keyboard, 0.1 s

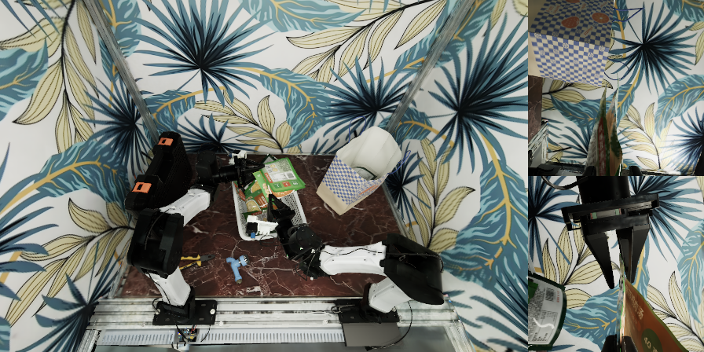R 36 600 388, -37 -14 92, 17 -98 -9, 3. L 3 583 496, 98 -1 19, -4 -99 15, 21. Camera 880, 2 78 62, 100 -2 0

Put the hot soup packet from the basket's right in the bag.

R> x3 L> w2 x1
